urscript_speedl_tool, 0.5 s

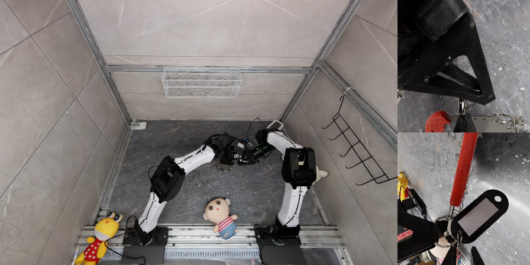R 242 797 430, -73 64 -25, 63 76 12, 14. L 208 777 449, 61 77 19, -23 41 -88, 2. Camera 905, 1 78 63, 100 -1 0

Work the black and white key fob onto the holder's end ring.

speedl(in_tool([0.000, 0.002, -0.006, -0.02, 0.01, 0.01]), a=5) # right
rq_move(213) # right
speedl(in_tool([-0.006, -0.010, -0.003, 0.03, -0.02, 0.00]), a=5) # left
rq_move(254) # left
